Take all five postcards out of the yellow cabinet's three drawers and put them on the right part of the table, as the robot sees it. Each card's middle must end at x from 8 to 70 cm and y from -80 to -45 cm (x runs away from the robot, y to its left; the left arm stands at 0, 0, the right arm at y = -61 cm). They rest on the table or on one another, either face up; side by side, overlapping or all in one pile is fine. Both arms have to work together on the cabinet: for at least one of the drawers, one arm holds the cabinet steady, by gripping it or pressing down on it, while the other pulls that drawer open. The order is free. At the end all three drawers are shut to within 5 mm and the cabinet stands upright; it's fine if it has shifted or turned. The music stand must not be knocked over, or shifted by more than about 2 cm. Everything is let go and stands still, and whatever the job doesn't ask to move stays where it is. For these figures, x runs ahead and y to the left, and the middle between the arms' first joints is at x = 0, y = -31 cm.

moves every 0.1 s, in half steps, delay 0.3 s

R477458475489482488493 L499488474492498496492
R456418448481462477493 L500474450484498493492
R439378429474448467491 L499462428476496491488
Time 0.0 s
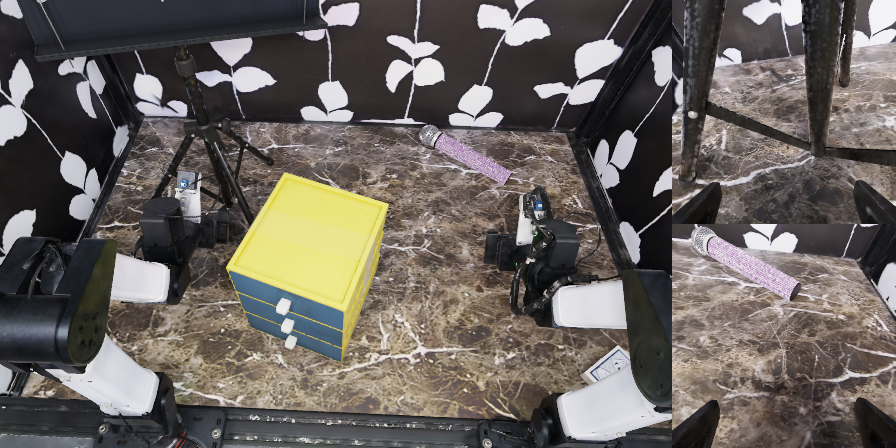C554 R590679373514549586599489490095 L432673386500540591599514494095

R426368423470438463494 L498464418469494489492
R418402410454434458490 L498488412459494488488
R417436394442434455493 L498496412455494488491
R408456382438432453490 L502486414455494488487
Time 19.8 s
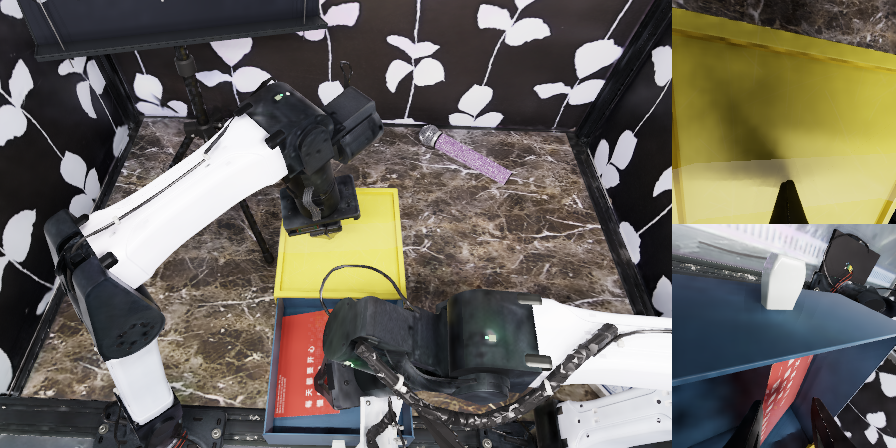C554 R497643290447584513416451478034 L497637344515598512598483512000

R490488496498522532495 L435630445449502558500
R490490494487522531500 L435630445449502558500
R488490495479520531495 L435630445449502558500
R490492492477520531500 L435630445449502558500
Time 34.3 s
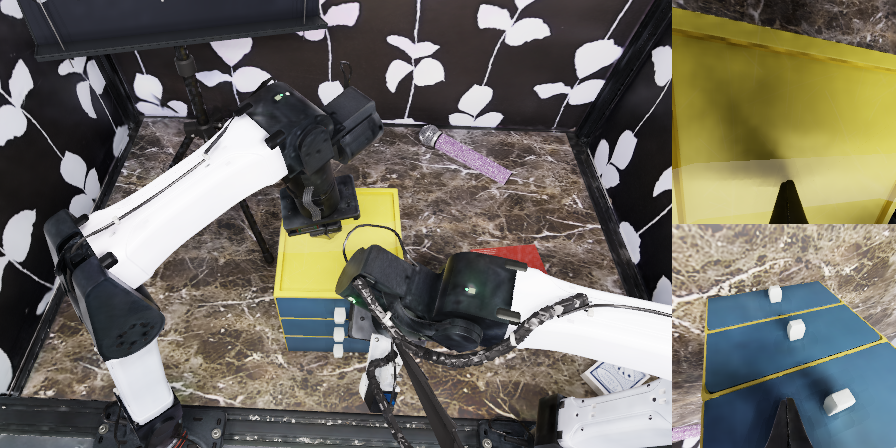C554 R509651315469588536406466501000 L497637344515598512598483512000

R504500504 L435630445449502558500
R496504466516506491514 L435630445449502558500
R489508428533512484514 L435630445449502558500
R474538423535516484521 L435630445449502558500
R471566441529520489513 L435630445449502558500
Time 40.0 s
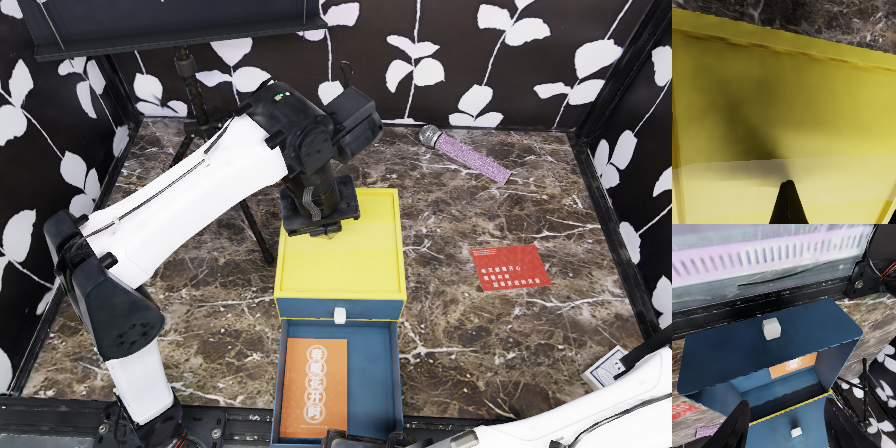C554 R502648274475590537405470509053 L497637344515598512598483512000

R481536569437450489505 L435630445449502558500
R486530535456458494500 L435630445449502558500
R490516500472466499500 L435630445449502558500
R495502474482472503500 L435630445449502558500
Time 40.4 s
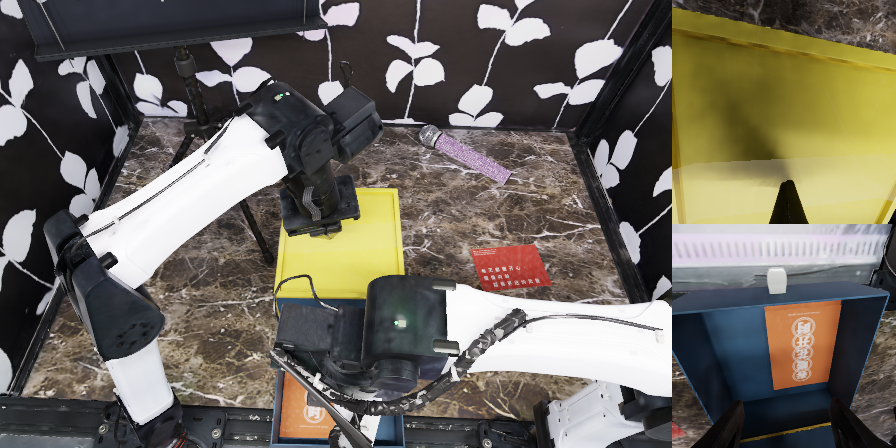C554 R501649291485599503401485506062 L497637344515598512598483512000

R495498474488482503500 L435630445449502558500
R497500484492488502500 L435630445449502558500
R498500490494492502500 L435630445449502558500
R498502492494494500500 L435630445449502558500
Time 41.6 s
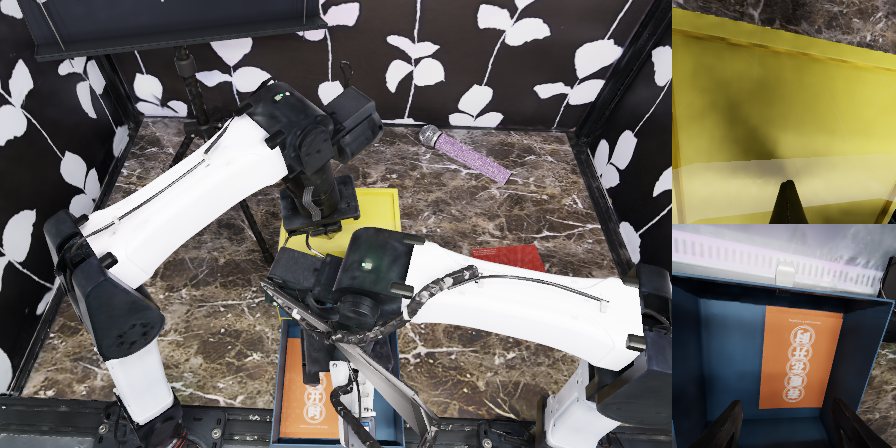C554 R500652293487598484401485491063 L497637344515598512598483512000

R497538484502500502500 L435630445449502558500
R493576468 L435630445449502558500
R495598472 L435630447449502558500
R489588486502502506500 L435630447449502558500
R480558505505504512500 L435630445449502558500
R478544509505506512500 L435630447449502558500
R484530509504504510500 L435630447449502558500
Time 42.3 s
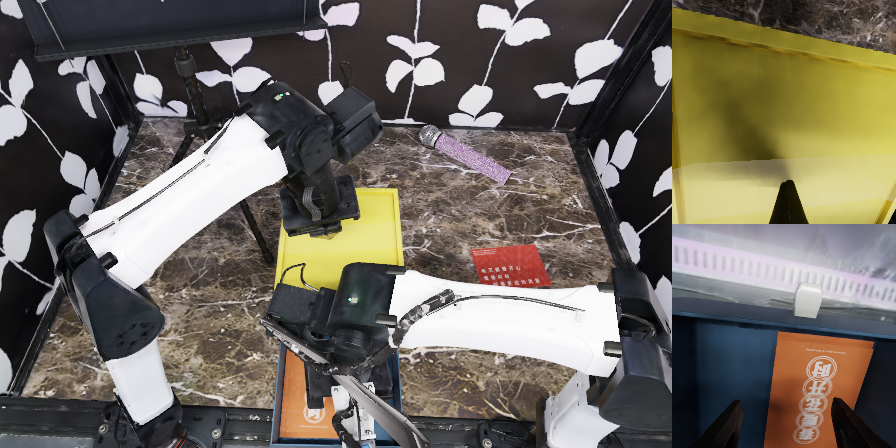C554 R502664288493598482401491489063 L497637344515598512598483512000

R490526506504504506500 L435630445449502558500
R496522506 L435630445449502558500
R498522504 L435630447449502558500
R502518504 L435630447449502558500
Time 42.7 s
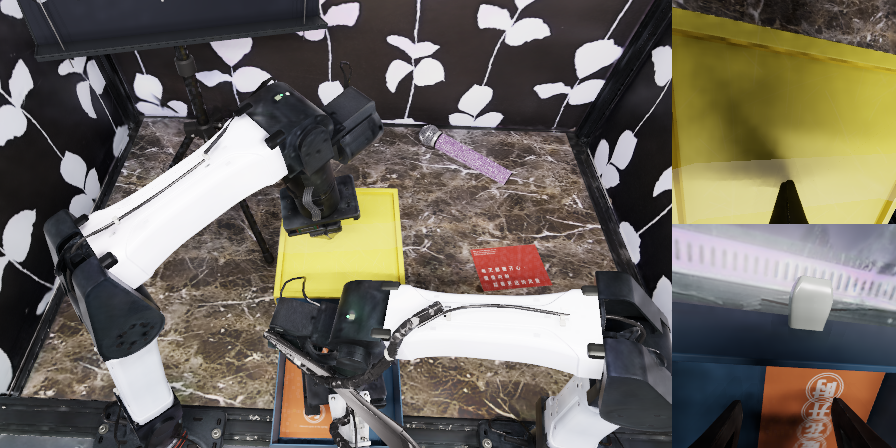C554 R500670289489598483401487489064 L497637344515598512598483512000

R502516504 L435630445449502558500
R504514504 L435630445449502558500
R504514504 L435630445449502558500
R506514504 L435630445449502558500
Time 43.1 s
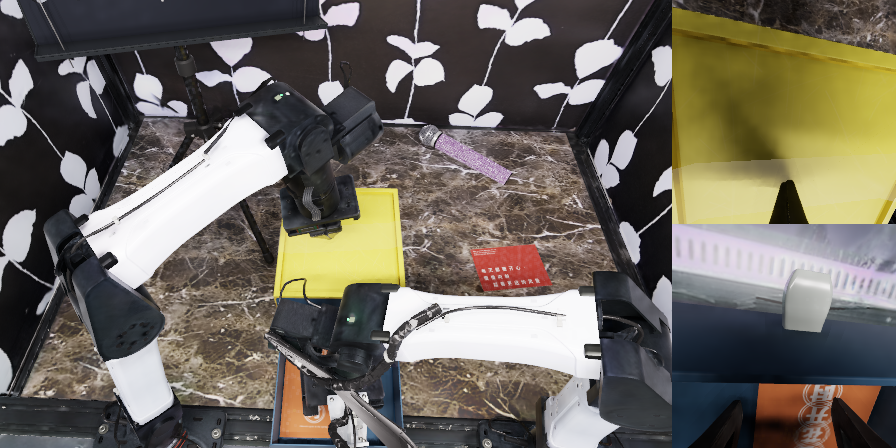C554 R499672289487598484402485489064 L497637344515598512598483512000

R506514504 L435630447449502558500
R506512504 L435630447449502558500
R502506504 L435630445449502558500
R502506504 L435630445449502558500
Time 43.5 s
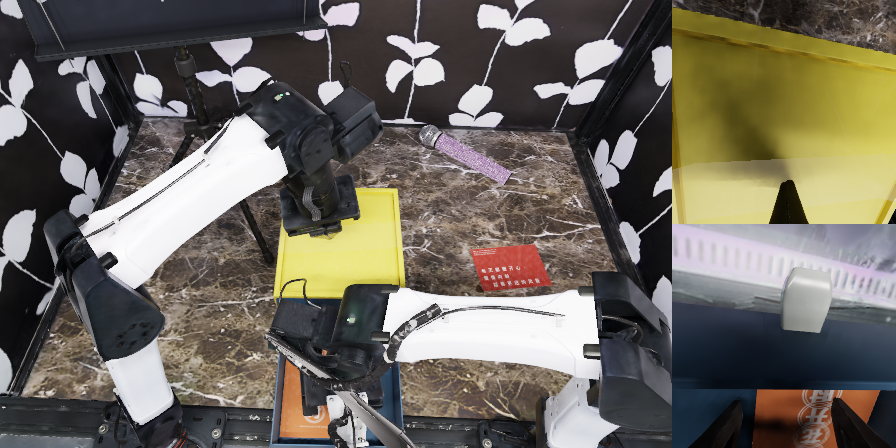C554 R499672289487598484402485490064 L497637344515598512598483512000

R492504502 L435630445449502558500
R482504503 L435630447449502558500
R474502503 L435630445449502558500
R468502506 L435630445449502558500
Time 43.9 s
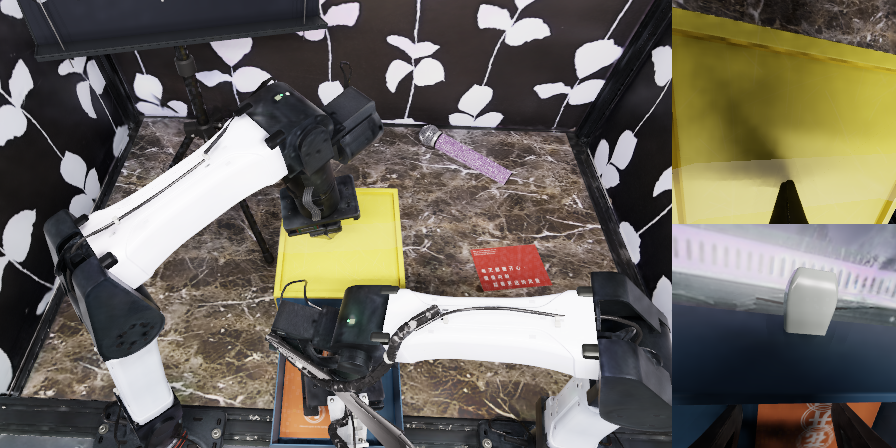C554 R499673289487598484402485490064 L497637344515598512598483512000

R464498506 L435630445449502558500
R462496504502498506500 L435630447449502558500
R464494504502498506500 L435630447449502558500
R464492502502498508500 L435630445449502558500
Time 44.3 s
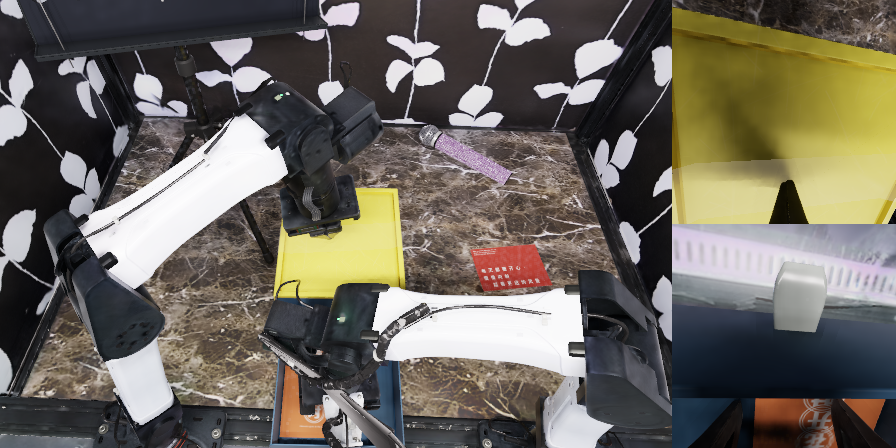C554 R498673289490598483401489492064 L497637344515598512598483512000

R468492502502498508500 L435630445449502558500
R474492501502498506500 L435630445449502558500
R478492501502498506500 L435630447449502558500
R478492501502498508500 L435630445449502558500
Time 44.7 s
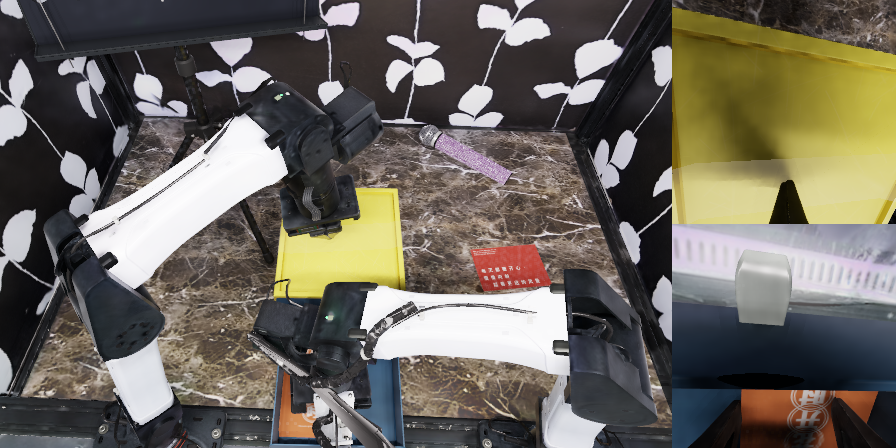C554 R495673289491598484401489492064 L497637344515598512598483512000

R478492501502498508500 L435630445449502558500
R478492501502498508500 L435630447449502558500
R478492501502498508500 L435630445449502558500
R480492501502498508500 L435630445449502558500
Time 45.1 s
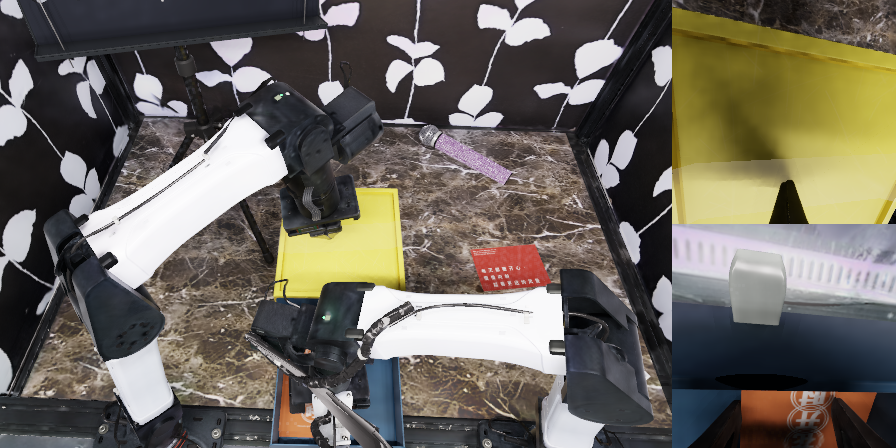C554 R495673289491598484401490492064 L497637344515598512598483512000

R480492501500498510500 L435630447449502558500
R480492501500500510500 L435630447449502558500
R480492501500500510500 L435630445449502558500
R482492501500500508500 L435630445449502558500
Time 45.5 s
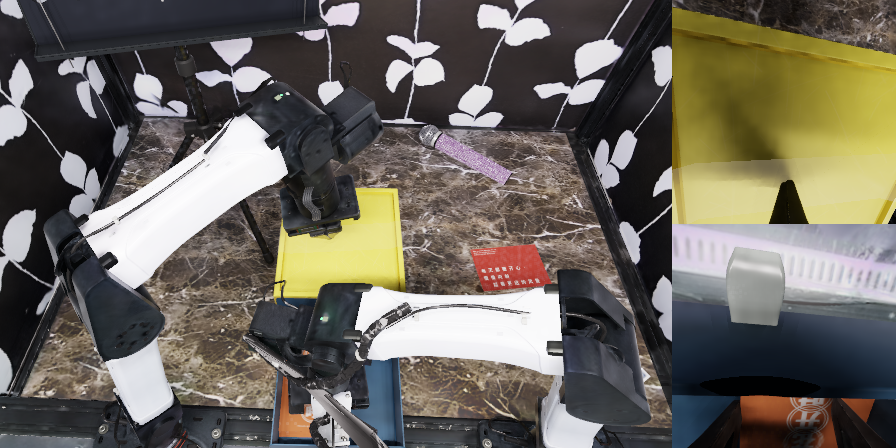C554 R495673289492598484401491492064 L497637344515598512598483512000

R482492501500500508500 L435630447449502558500
R480488501500498510500 L435630445449502558500
R480484501501496512500 L435630447449502558500
R482476503505494516500 L435630447449502558500
R484470503509492522500 L435630445449502558500
R484462503513488529494 L435630447449502558500
R486456503518486537494 L435630447449502558500
R486454503520484543490 L435630445449502558500
R484456503522484545493 L435630445449502558500
R482462503522488545492 L435630445449502558500
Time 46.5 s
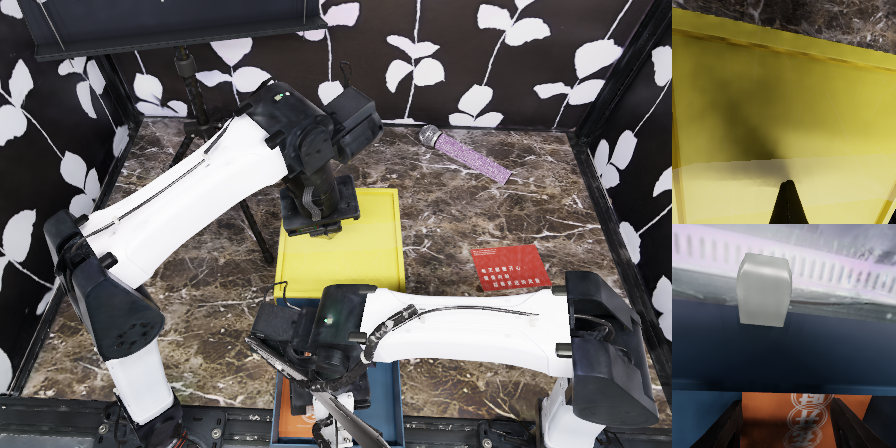C554 R495671289489599487401488489061 L497637344515598512598483512000

R480464503522492545495 L435630445449502558500
R482468505520498545492 L435630447449502558500
R480468507520502545494 L435630447449502558500
R482470509520506545491 L435630445449502558500
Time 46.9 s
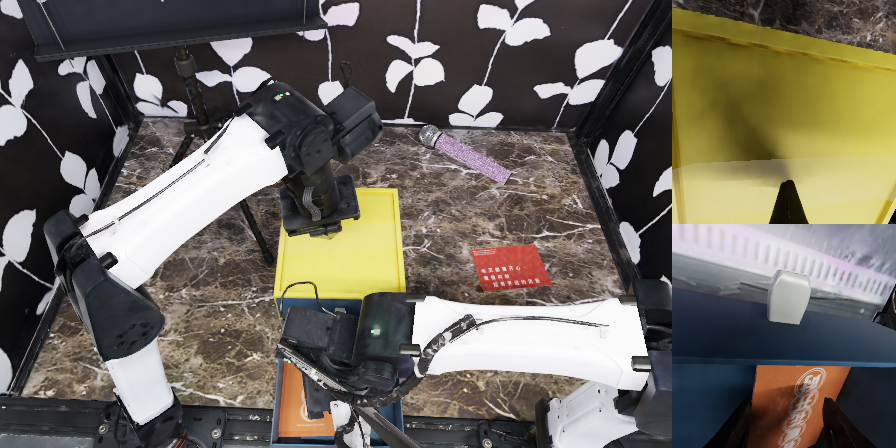C554 R496666289474596495405473482050 L497637344515598512598483512000

R484470511520508543494 L435630447449502558500
R485472513522516541493 L435630447449502558500
R485476513524520537500 L435630445449502558500
R487480513524524533494 L435630445449502558500
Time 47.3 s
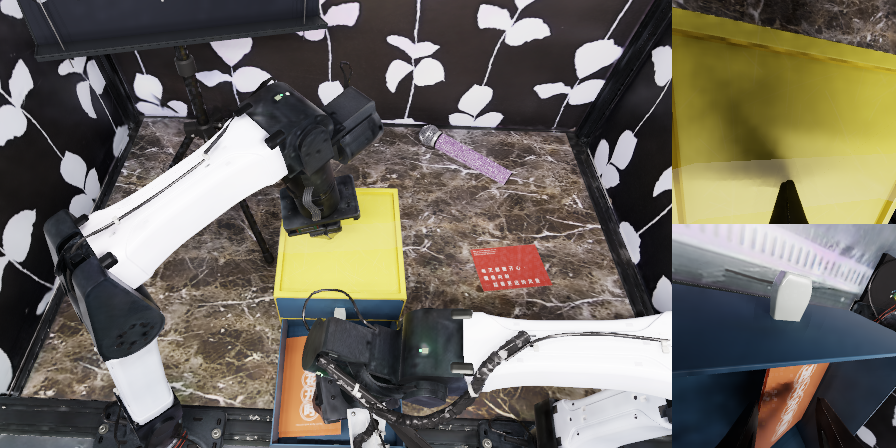C554 R497663289458591503411460478040 L497637344515598512598483512000

R488484511521526531500 L435630445449502558500
R490488508515526531494 L435630447449502558500
R492490504511524531495 L435630447449502558500
R492494502497524530494 L435630447449502558500
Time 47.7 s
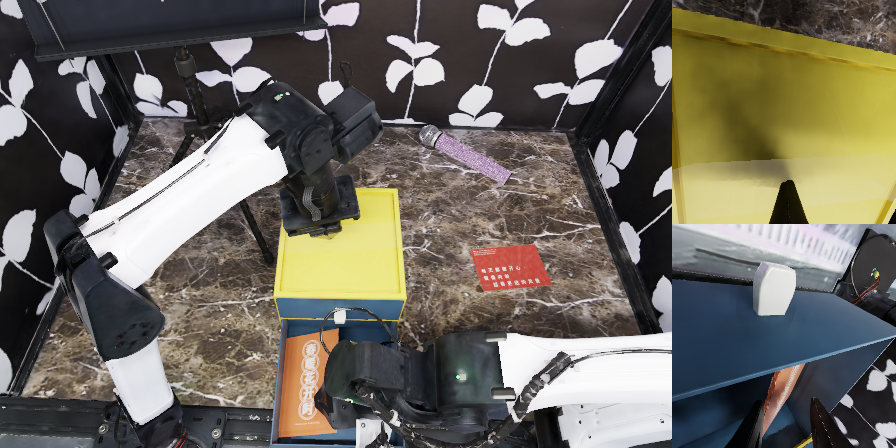C554 R497660289446583516417450478033 L497637344515598512598483512000

R492498500485524531500 L435630445449502558500
R494502498477522529495 L435630447449502558500
R502510498475522525500 L435630445449502558500
R512516497477514517500 L435630445449502558500
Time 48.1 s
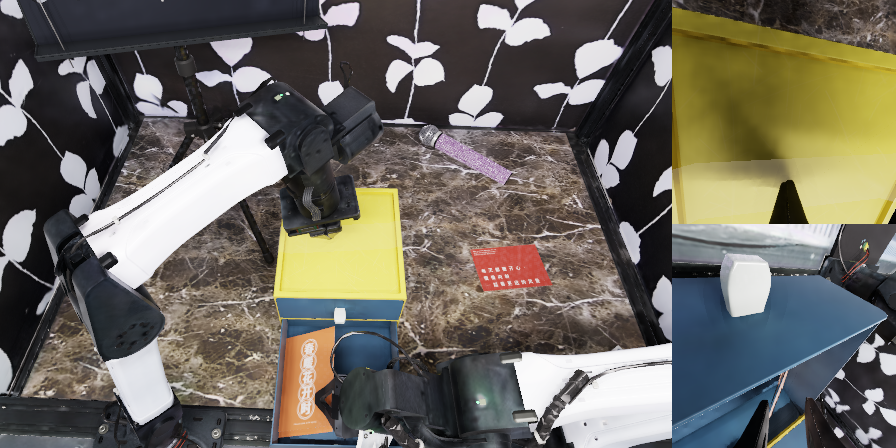C554 R495658289438573527422440483026 L497637344515598512598483512000

R514520495477508513500 L435630447449502558500
R510528496476494509494 L435630447449502558500
R506538498478486507494 L435630447449502558500
R512544503480486501490 L435630447449502558500
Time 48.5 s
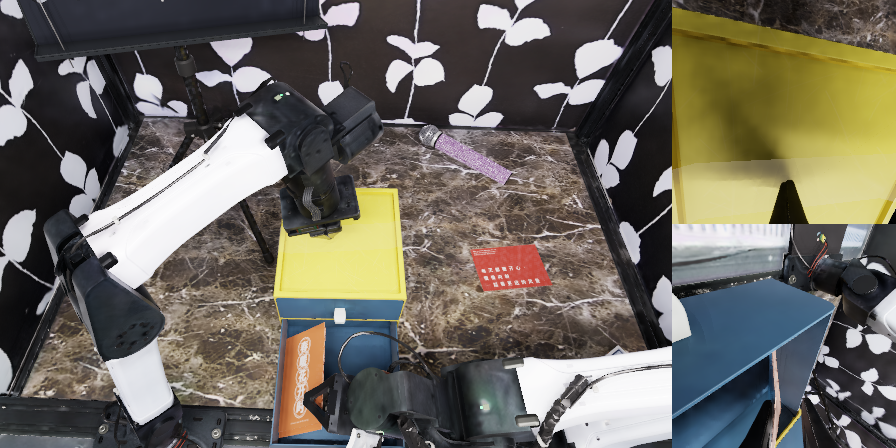C554 R491656287427565524433426495022 L497637344515598512598483512000

R518546501486486497493 L435630447449502558500
R528548501490490490493 L435630445449502558500
R532552500491492488494 L435630445449502558500
R532550496493494488494 L435630447449502558500
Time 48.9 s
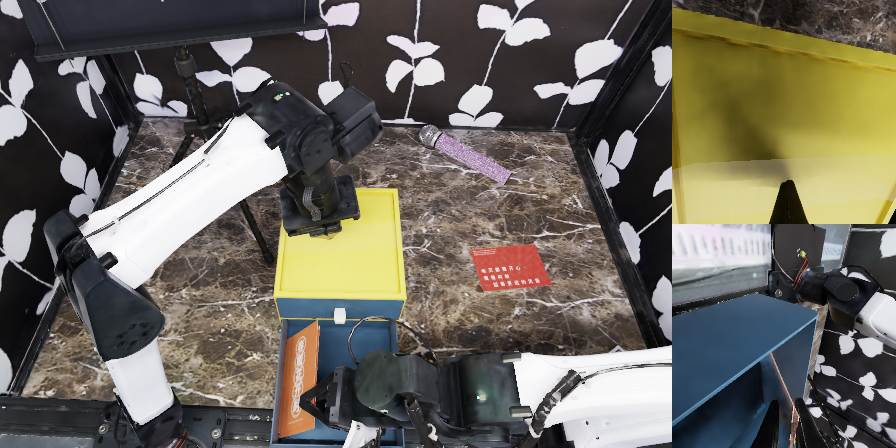C554 R489657287422560515439421500012 L497637344515598512598483512000

R526544495495494488495 L435630447449502558500
R517526483494496492495 L435636445447502561500
R511512473492496496500 L440638449449502560500
R509510476492496494500 L439630447451502558500
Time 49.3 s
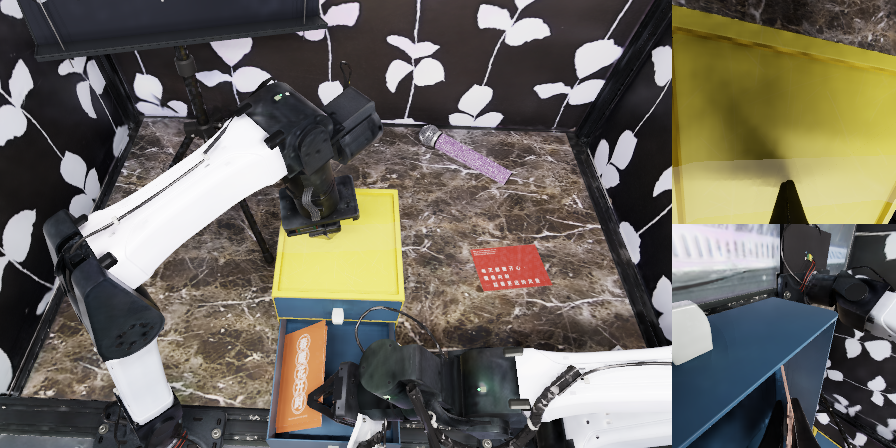C554 R491660288422562510438422502006 L497637344515598512598484512000

R509506480494496492500 L439630447451502556500
R501490486495496474504 L438630449451502558500
R495478488496496456500 L438630449451502558500
R495452486496496452500 L438630449451502558500
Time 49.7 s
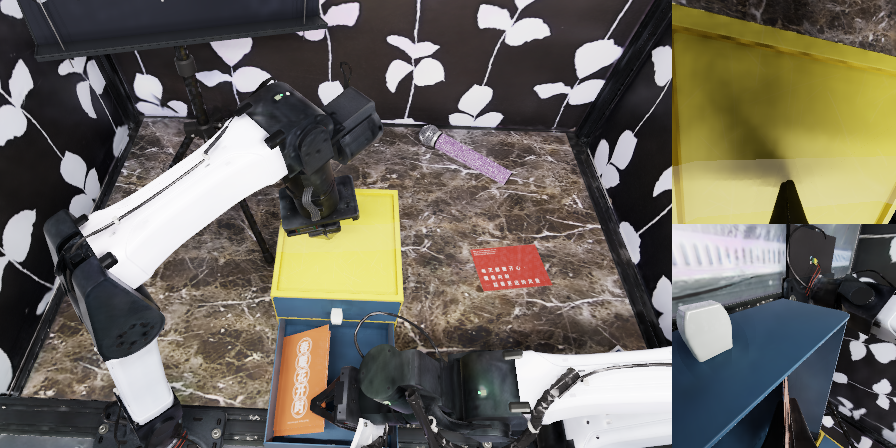C554 R492661287423564509436423503004 L497637344514598512598484512000

R499432486498496458500 L438630449451502556500
R505400482501496474500 L438630449451502558500
R511380483505496484500 L438630449451502558500
R514414491508496492500 L438630449451502556500
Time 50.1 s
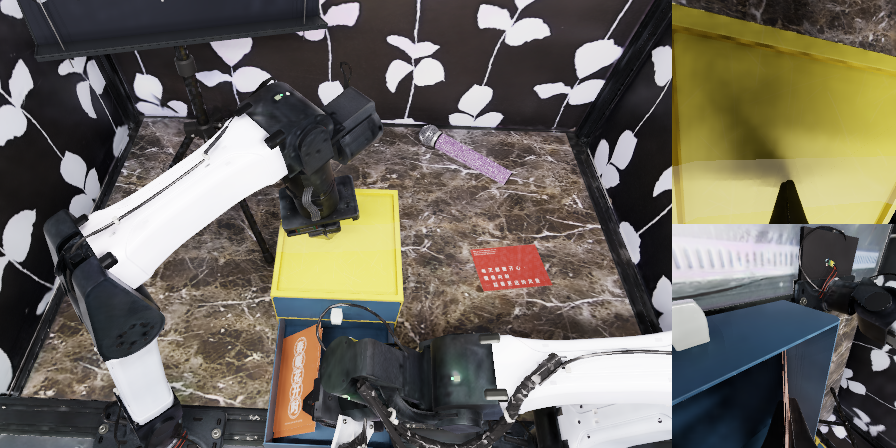C554 R489657286438578508422437504004 L497637344514598512598484512000

R516456499508498496500 L438630449451502556500
R520500507506498494500 L440630449449502556500
R535532510505502482500 L439630447449502556500
R537532510505502482500 L439630447449502556500
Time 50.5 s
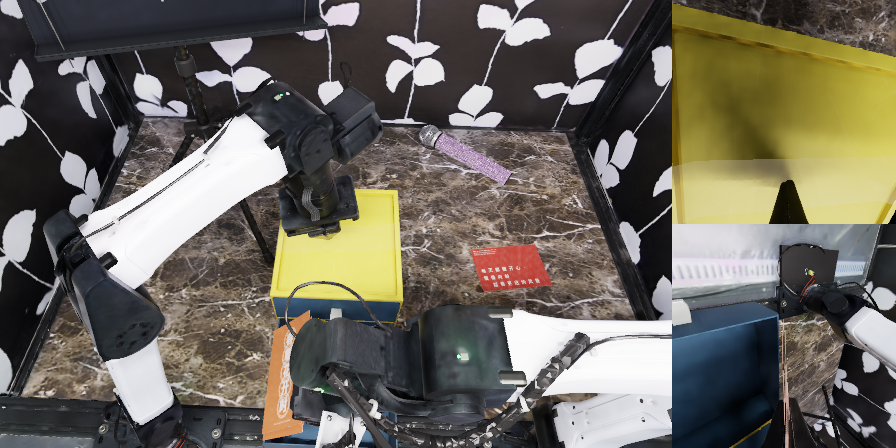C554 R486638283440580506420440503004 L497637344514598512598484511000

R537532510505502482500 L439630447451502556500
R535532510503502482500 L439630447451502556500
R530528509503502484500 L439630447449502556500
R524518505502502490500 L439630447449502556500
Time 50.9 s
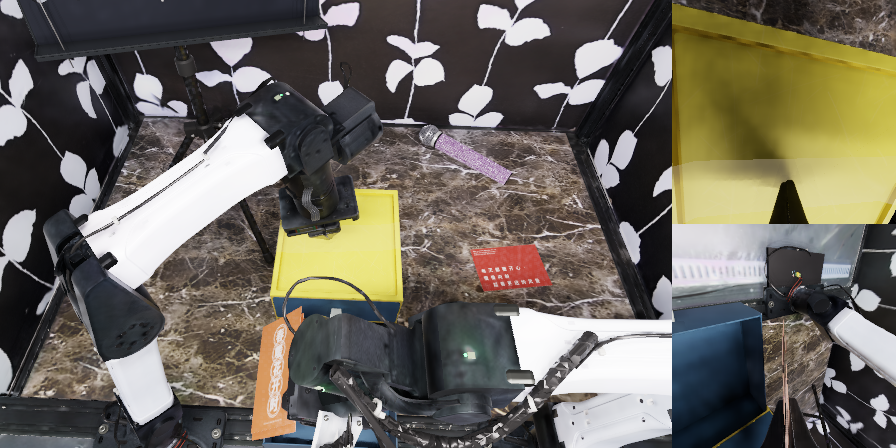C554 R485636282438579506421438501004 L497637344514598512598484511000

R514506503 L439630447449502556500
R506500502 L439630447449502556500
R502492500 L439630447449502556500
R500492500 L439630447449502556500
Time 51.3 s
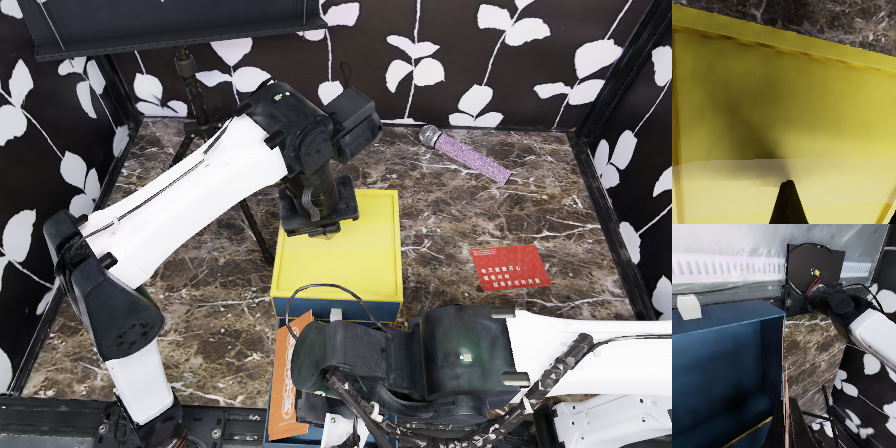C554 R488640283444583507417444501004 L497637344514598512598484511000

R498494500 L439630447449502556500
L439630447449502556500
L439630447451502556500
L439630447449502556500
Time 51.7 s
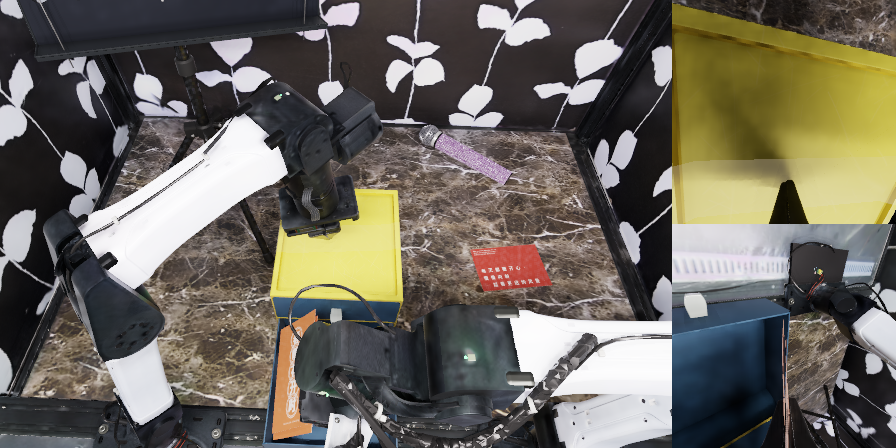C554 R490640283445583508417444501004 L497637344514598512598484511000

R505476474501506526500 L439630447449502556500
R513452445500512552500 L439630447449502556500
R556422449501514554500 L439630447451502556500
R581390472498516550500 L439630447451502556500
R586390542500528538500 L439630447449502556500
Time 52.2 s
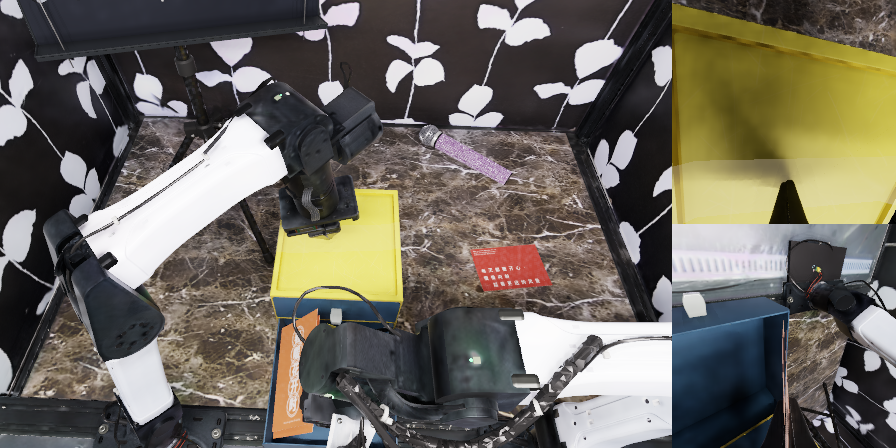C554 R490640283444582509418443501004 L497637344514598512598484511000

R592420588499536522500 L439630447449502556500
R574460629500546508500 L439630447449502556500
R555478648500552502500 L439630447449502556500
R539482648500550504500 L439630447449502556500
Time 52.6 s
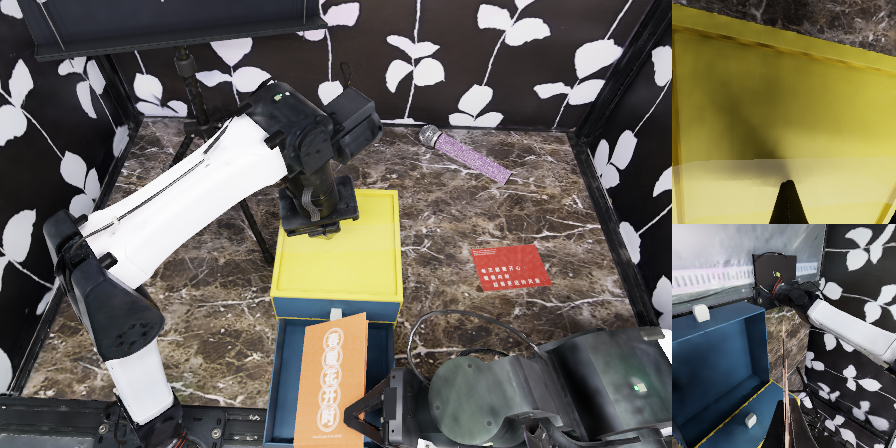C554 R505624278423562513438422505004 L497637344514598512598484511000

R533478643500544508500 L439630447449502556500
R542480636500542510500 L439630447449502556500
R550480630502542510500 L439630447449502556500
R568488619504544510500 L439630447449502556500
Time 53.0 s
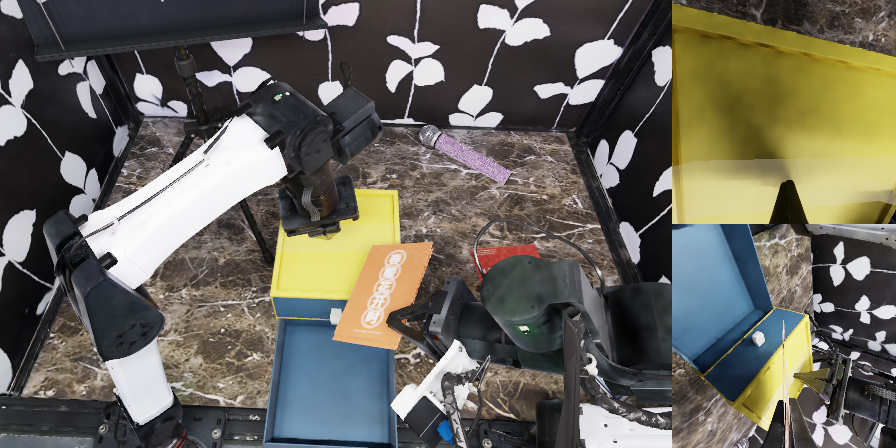C554 R517620305430560539446420525004 L497637344514598512598484511000

R579496612504546508500 L439630447449502556500
R589508610504548506500 L439630447449502556500
R595516610502550504500 L439630447449502556500
R597522608504550504500 L439630447449502556500
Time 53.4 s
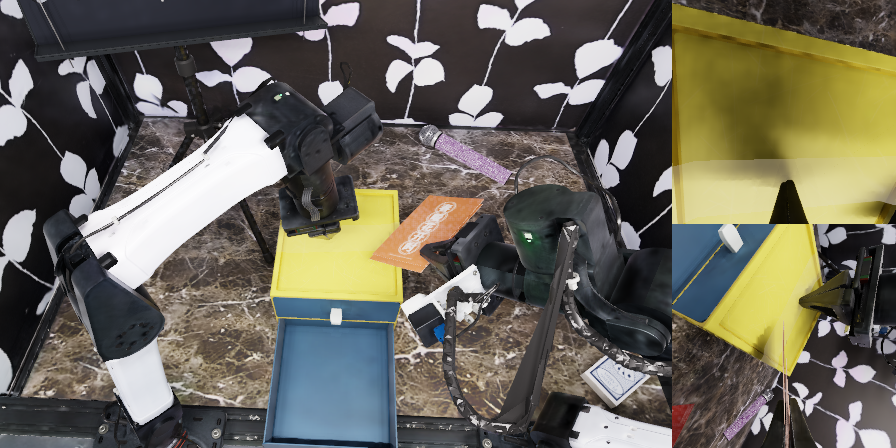C554 R530620327446559560457419541004 L497637344514598512598484511000

R597528608504552504500 L439630447451502556500
R591554596506548504500 L439630447449502556500
R588576588508546504500 L439630447449502556500
R579604564510538504500 L439630447449502556500
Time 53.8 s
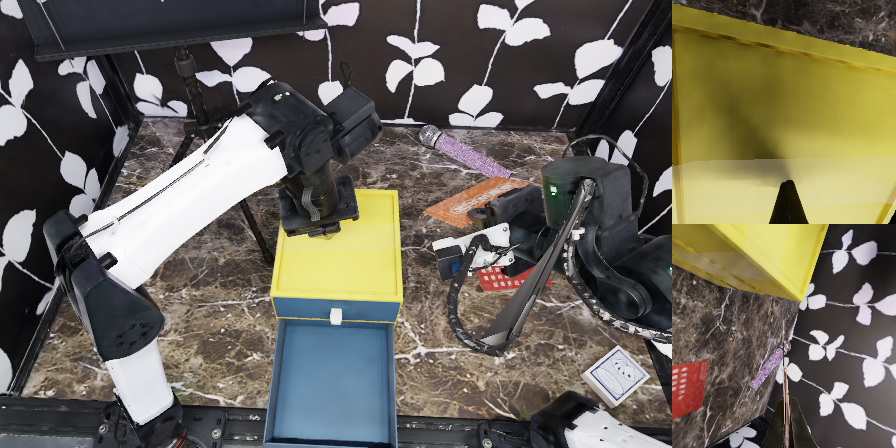C554 R550624344469559574474419553004 L497637344514598512598484511000

R570608549516532503500 L439630447449502556500
R560608537520526505500 L439630447449502556500
R554602532526524505500 L439630447449502556500
R550594532528524505500 L439630447449502556500
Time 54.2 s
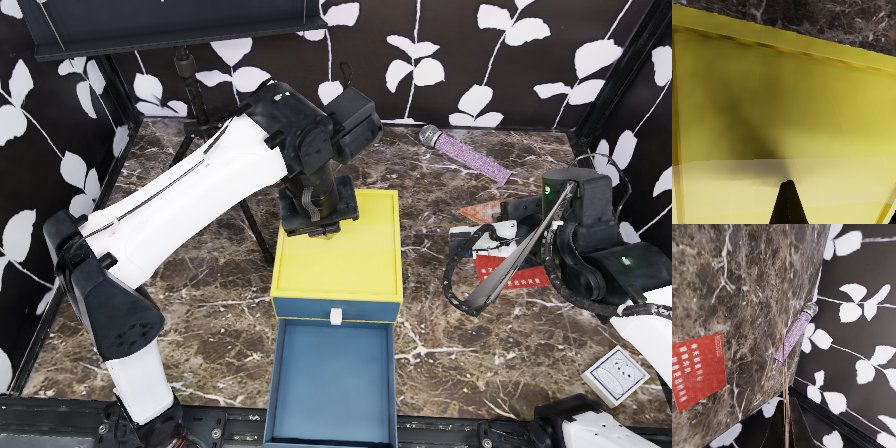C554 R564640354487563577485422561004 L497637344514598512598484511000

R544592534530522503500 L439630447449502556500
R528576537532516504500 L439630447449502556500
R516558539536510504500 L439630447449502556500
R504520542536506504500 L439630447449502556500
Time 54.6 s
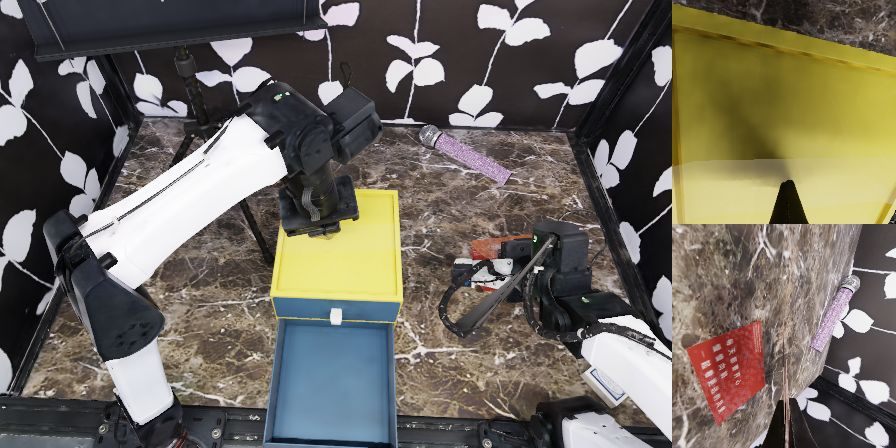C554 R574667353498564577492423564004 L497637344514598512598484511000

R501514530526504505500 L439630447449502556500
R503508518514502503514 L439630447449502556500
R502504508508502502508 L439630447449502556500
R502512504494498502521 L439630447449502556500
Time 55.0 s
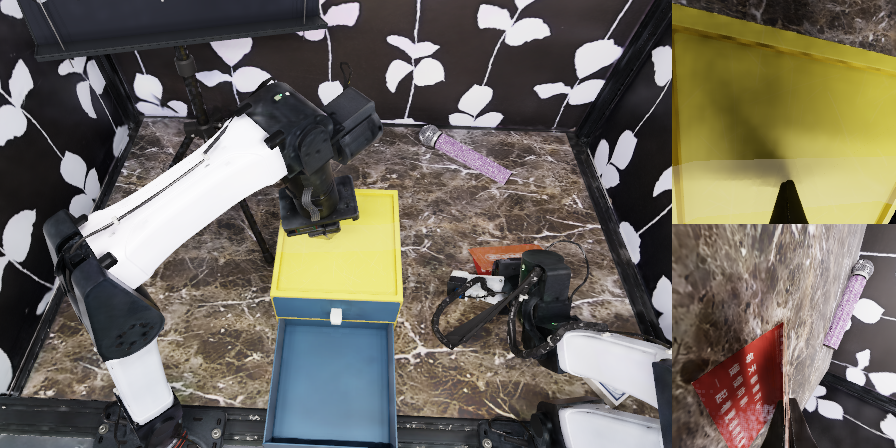C554 R578682357503555583496417555004 L497637344514598512598484511000

R498514506484494505514 L439630447449502556500
R499518486470494503514 L439630447449502556500
R495514470462494504506 L439630447449502556500
R492482452460494502500 L439630447449502556500
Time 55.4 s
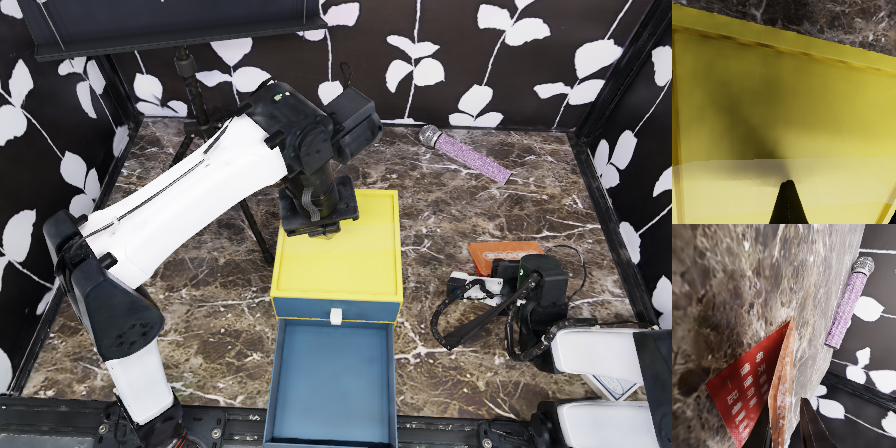C554 R579685357504555583497417555024 L497637344514598512598484511000

R493460440460494502500 L439630447449502556500
R496472450468496502500 L439630447449502556500
R494500460472496501500 L439630447449502556500
R496532466474496501500 L439630447449502556500
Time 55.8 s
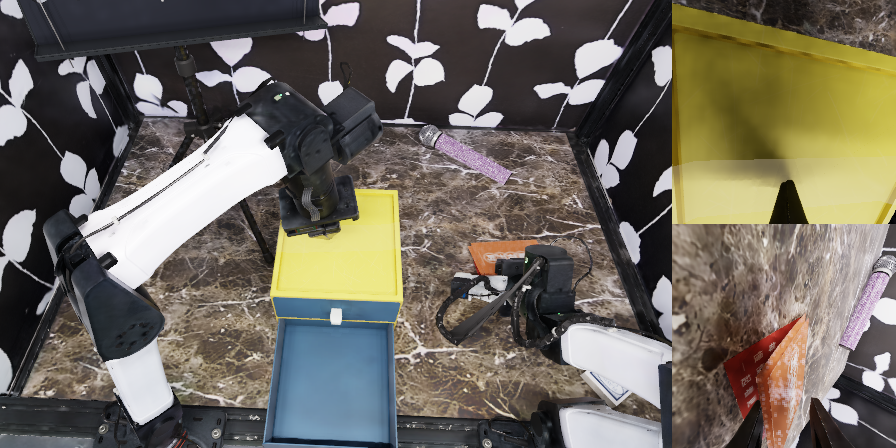C554 R579682354503565576498424565033 L497637344514598512598484511000

R495528478480496501500 L439630447449502558500
R494510494492496502500 L439630447449502556500
R494502500 L439630447449502556500
R494498504 L439630447449502556500
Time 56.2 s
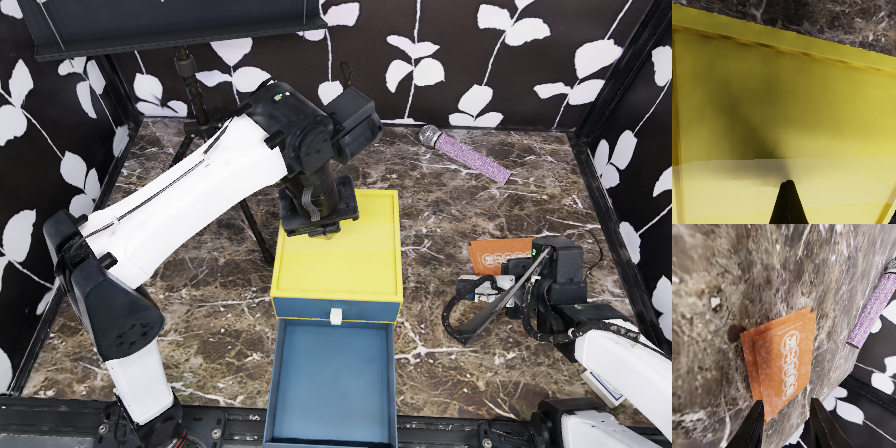C554 R579680349503572569497431572033 L497637344514598512598484511000

R496494506 L439630447449502556500
R496492508 L439630447449502556500
R498494506 L439630447449502556500
R500496504 L439630447449502556500
